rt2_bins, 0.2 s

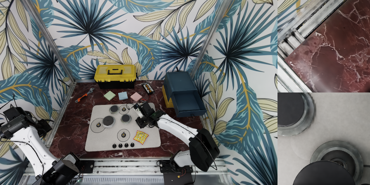R 264 -92 105, 37 30 -88, 64 -77 1, 60. L 135 447 228, 26 27 -93, 73 -69 0, 52. Camera -113 -64 888, 62 -1 -78, -1 -100 1

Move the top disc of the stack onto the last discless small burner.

0 123 116 128 128 127 125 106 128 128 128 128 128 128 113
